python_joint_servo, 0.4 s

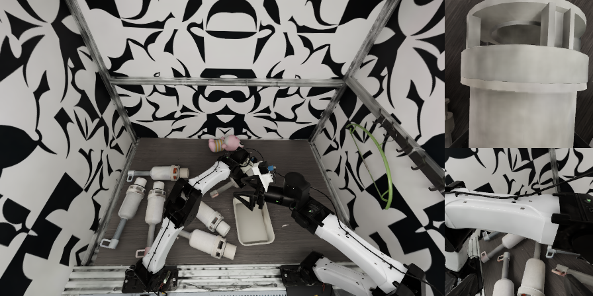R joints 35 59 47 -2 -33 13, 233 -32 305, 37 91 -20, 84 -42 -34, 79. L joints -40 135 116 -42 8 16, 419 -83 69, 26 -39 -88, -84 -54 -1, 72. Camera -91 66 900, 65 -5 -76, -3 -100 4
right.servo_j([0.608, 1.028, 0.826, -0.035, -0.577, 0.234])
right.gripper.move(0.079)
left.servo_j([-0.707, 2.355, 2.025, -0.739, 0.134, 0.274])
left.gripper.move(0.072)

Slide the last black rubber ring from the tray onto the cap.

right.gripper.move(0.080)
left.servo_j([-0.719, 2.398, 2.012, -0.696, 0.069, 0.228])
left.gripper.move(0.057)
